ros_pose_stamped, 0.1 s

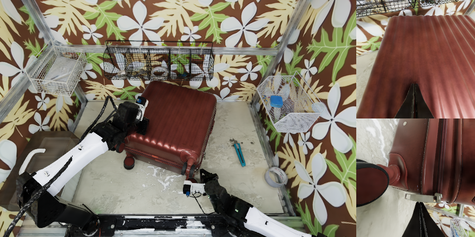R 208 -173 105, 88 26 -41, 41 6 91, 0. L 382 89 258, 72 -28 -63, -37 -93 0, 0. Camera -110 -55 899, 62 0 -79, 0 -100 1
right_pose: {position: {x: 0.2078, y: -0.1730, z: 0.1047}, orientation: {x: 0.521, y: 0.657, z: 0.446, w: 0.312}}
right_gripper: {position: 0.0000}
left_pose: {position: {x: 0.3822, y: 0.0889, z: 0.2584}, orientation: {x: 0.886, y: -0.170, z: 0.424, w: 0.078}}
left_gripper: {position: 0.0000}

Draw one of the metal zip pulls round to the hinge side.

right_pose: {position: {x: 0.2079, y: -0.1694, z: 0.1173}, orientation: {x: 0.550, y: 0.589, z: 0.469, w: 0.361}}
left_pose: {position: {x: 0.3799, y: 0.0899, z: 0.2526}, orientation: {x: 0.892, y: -0.171, z: 0.412, w: 0.076}}
left_gripper: {position: 0.0006}
